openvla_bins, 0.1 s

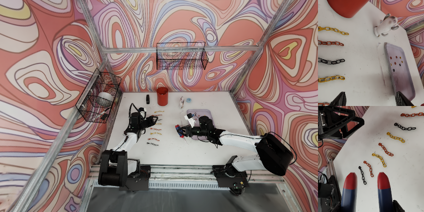R 145 167 815, -86 6 50, 50 -4 86, 54. L -36 97 878, 63 -25 74, 66 -34 -67, 57. Camera 880, -4 -63 -78

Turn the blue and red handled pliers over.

129 124 132 122 127 141 120 134 130 125 123 138 124 138
